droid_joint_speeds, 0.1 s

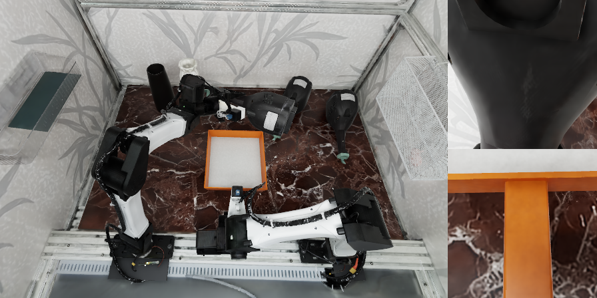R joints 92 102 70 -60 37 93, 87 7 86, 60 0 -80, 0 -100 0, 28. L joints -23 106 72 18 42 76, 434 -5 234, 39 -90 -20, -46 0 -89, 45. Camera -128 41 832, 53 1 -85, 3 -100 0

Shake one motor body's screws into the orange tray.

[0.00, 0.00, 0.00, 0.01, 0.00, -0.01, 1.00, -0.12, -0.07, -0.37, 0.87, 0.11, 0.48, 1.00]
